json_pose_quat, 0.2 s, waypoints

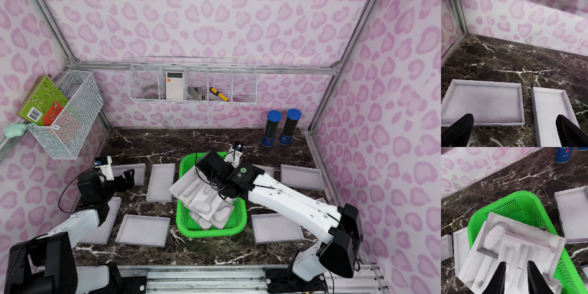R 304 -70 251, 71 0 -71, -30 -91 -29, 22. L 382 337 145, 91 -8 -41, 0 -98 18, 91. Camera -109 -32 876, 64 -4 -77, -5 -100 1
{"right": {"position": [0.304, -0.070, 0.251], "rotation": [0.080, -0.902, 0.197, -0.375], "gripper": 0.022}, "left": {"position": [0.382, 0.337, 0.145], "rotation": [0.078, 0.840, 0.049, 0.535], "gripper": 0.091}}

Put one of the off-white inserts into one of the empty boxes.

{"right": {"position": [0.281, -0.051, 0.232], "rotation": [0.045, -0.914, 0.283, -0.287]}}
